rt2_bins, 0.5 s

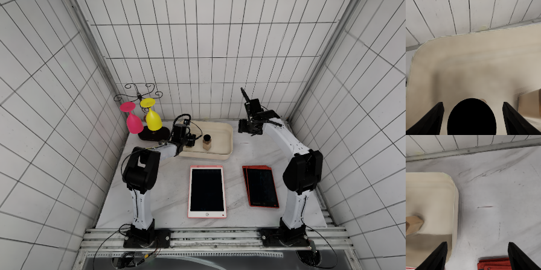R 482 -189 201, 51 -1 -86, -10 -99 -5, 71. L 526 141 96, 77 -22 -59, -28 -96 0, 68. Camera -119 51 892, 63 0 -77, -1 -100 -1

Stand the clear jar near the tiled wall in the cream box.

0 128 128 128 128 128 128 60 109 134 166 128 129 128 69
